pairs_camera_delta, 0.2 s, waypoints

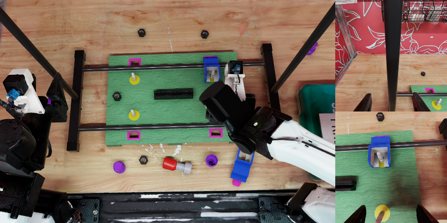R 149 -33 791, 0 -36 93, 100 2 0, 65. L -266 -69 669, -1 -89 46, 100 -2 -3, 49. Camera 846, -3 -32 -95

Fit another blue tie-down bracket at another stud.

R: position x=+32 y=+88 z=-34 rotation rx=-22.0 ry=-0.6 rz=+7.3 | L: position x=+0 y=+0 z=+0 rotation rx=+0.1 ry=+0.0 rz=+0.1 grip=+1
